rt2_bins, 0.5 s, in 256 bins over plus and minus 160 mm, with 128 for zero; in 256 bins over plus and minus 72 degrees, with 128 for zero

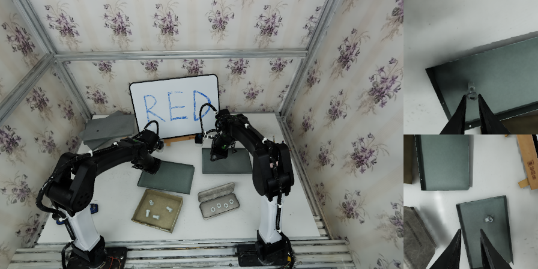R 375 -130 104, 5 36 -93, 98 -18 -2, 28. L 348 139 42, 21 -10 -97, -42 -91 1, 17. Camera -146 -66 863, 65 -2 -76, -2 -100 0

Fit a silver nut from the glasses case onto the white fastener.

0 128 128 128 128 128 128 177 133 126 121 128 128 128 224
